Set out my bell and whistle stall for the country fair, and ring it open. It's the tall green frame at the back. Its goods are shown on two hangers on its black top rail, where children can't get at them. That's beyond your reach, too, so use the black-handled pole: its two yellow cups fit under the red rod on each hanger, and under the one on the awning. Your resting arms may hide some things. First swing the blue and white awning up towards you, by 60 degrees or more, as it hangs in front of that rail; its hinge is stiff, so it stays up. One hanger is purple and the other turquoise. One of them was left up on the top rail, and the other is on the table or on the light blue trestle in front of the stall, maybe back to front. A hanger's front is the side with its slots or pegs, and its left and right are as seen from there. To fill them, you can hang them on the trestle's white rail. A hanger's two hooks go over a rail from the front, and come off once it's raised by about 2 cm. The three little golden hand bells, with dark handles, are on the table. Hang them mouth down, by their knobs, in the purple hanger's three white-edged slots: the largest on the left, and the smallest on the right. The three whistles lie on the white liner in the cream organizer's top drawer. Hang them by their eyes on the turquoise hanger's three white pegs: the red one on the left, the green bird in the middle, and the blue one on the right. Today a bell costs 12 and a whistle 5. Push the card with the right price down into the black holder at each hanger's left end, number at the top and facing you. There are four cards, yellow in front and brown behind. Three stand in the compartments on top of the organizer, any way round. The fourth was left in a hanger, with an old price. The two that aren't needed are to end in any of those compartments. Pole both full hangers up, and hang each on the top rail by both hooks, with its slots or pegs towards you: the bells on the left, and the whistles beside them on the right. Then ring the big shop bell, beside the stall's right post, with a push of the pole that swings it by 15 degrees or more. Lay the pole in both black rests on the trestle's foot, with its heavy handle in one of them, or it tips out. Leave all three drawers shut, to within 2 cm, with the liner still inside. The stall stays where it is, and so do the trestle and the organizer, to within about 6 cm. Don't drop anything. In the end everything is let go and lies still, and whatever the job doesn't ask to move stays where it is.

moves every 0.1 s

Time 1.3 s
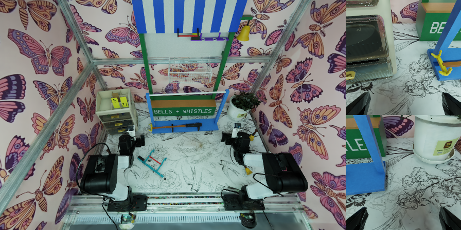C551 R595705374507544590600499493089 L440705371503542591600497498089

R488502500498492499500 L501493496502501500500
R476505501496483497500 L501487492504501499500
R460504503495473495500 L502472484509502499500
R448500507495466494500 L503458479513503499500
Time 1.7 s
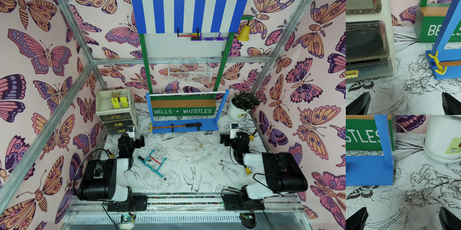C551 R590707373495548588600497507089 L440701368504538593600497497089

R437496511496461494500 L502448475517504498500
R432495512496458494500 L503446473518504498500
R429498508495457494460 L504448472517505498461
R428499505494456493460 L505451472516505498461
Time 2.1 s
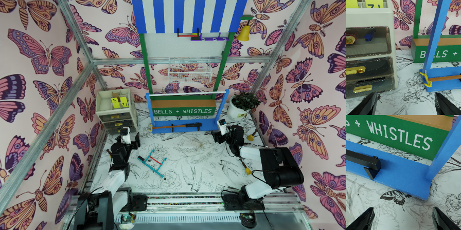C551 R571705379465552578589492545061 L440681359506515599600498495060

R429500502493456493471 L505447471517505498479
R431500500493455493492 L505445470518506497500
R437501498492456494495 L505444469518506497500
R441502496492456494500 L504444469518506497500
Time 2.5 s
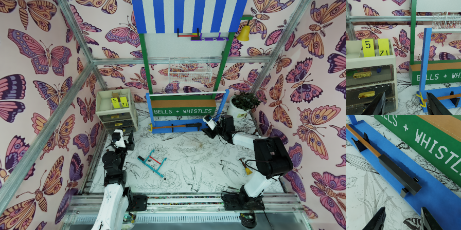C551 R550703383441558556562489577043 L440660349508490599600500492050

R449502494491458495500 L505450474516505498500
R455501492491459496500 L504454478514504498500
R464501489491463497500 L504462484511504499500
R471501487491465497500 L502467487509503499500
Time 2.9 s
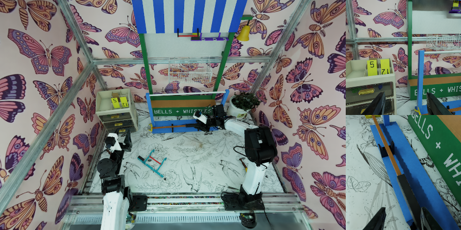C551 R539702388430563533533489594043 L440649343510477597600500490050

R477501486491468498500 L502477492505503499500
R481500487491471499500 L503483494504502500500
R485501492493475500500 L503487496503502500500
R487502497495479501500 L503489496503502500500
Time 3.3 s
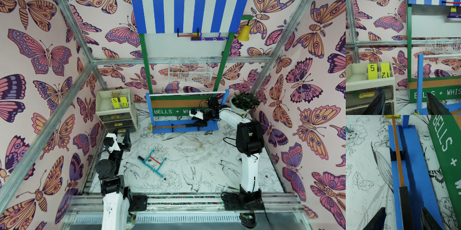C551 R532701392426566510505490599043 L440646342510474596599500490050

R493510495495485501500 L503489497502502500500
R499517491493491501500 L503489497
R501515487492495501500 L502489497
R500508490494497502500 L501492497
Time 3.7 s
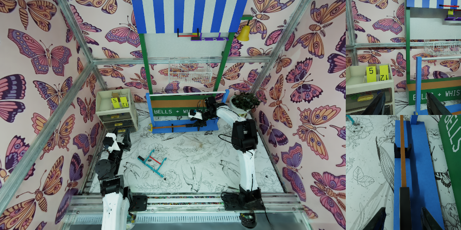C551 R532705392426568503496492600043 L441644341512472595599501488050

R498501492495497503500 L500497499
R498499493496498503500
R498499493496498503500
R497499494496498503500
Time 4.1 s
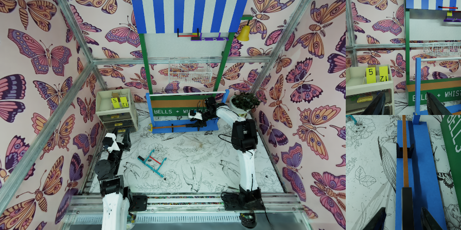C551 R532705391426567501495493600043 L441643341512472595599501488050

R498500495496499502500
R498500497497499502500
hold
hold
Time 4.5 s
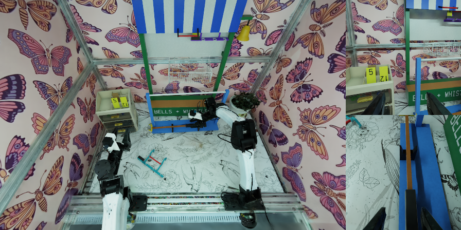C551 R531705390425566498494496600043 L441643341512472595599501488050

hold
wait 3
R503506504502500499500
R505511507
R507514508502500500500
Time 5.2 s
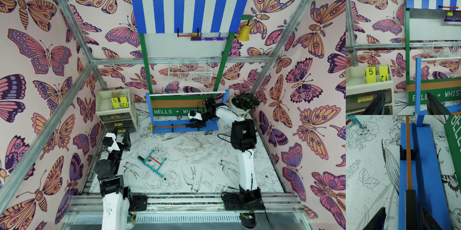C551 R531706390424565498493495600043 L441643341512472595599500488050

R507512508
R507509508
R505507507
R504507506
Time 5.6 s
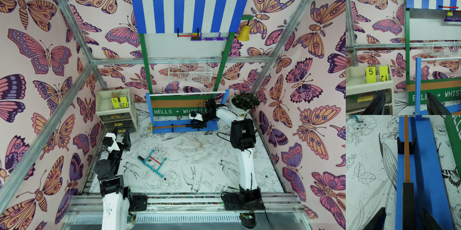C551 R533710392425566498493495600043 L441643341512472595599500488050

R505508506
R505507506
R505506506
R503503505
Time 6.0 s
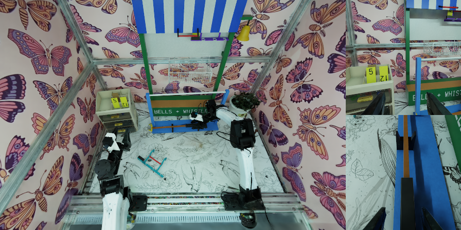C551 R534713392425566498493495600043 L441643341512473595599500488050

R502501504
R501500504502501500460
R501499504502501500460
R502500503501501500479
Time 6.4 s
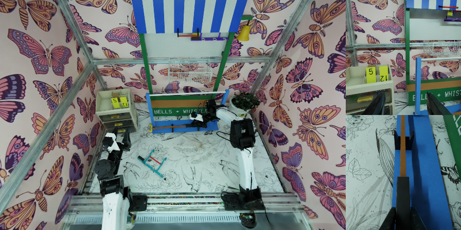C551 R534713393424565499493494600017 L441643341512472595599500488050

R502500501500501499484
R502500501500501499484
R502500501500501499484
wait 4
R500491497
R499482494498500499490
R498474495499500500490
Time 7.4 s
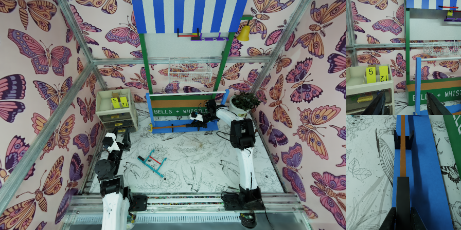C551 R534713393425566499494495600017 L441643341512472595599500488050

R497466497501500500490
R496467499503499501490
R496470500504499501490
R496473500504499501490
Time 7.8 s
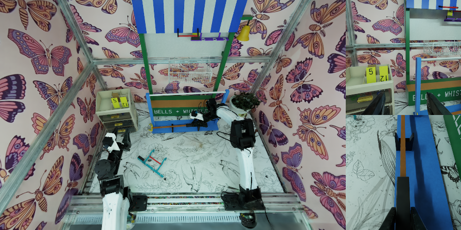C551 R534711393425567498494497600017 L441643341512472595599500488050

R496475499504499501490
R495475500505499501490
R495475501505499502490
R496477501505499502490
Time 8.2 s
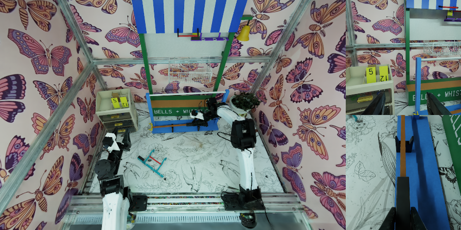C551 R535707393425567499494495600017 L441643341512472595599500488050

R497485501503499502490
R497494499
R498502498
R498504498
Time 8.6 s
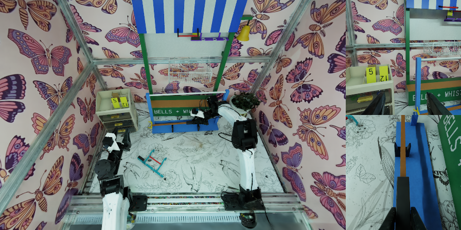C551 R534703393425566500494493600017 L441643341512472595599500488050

R498504499
R498503499
R498503499
R498503499
R499504500
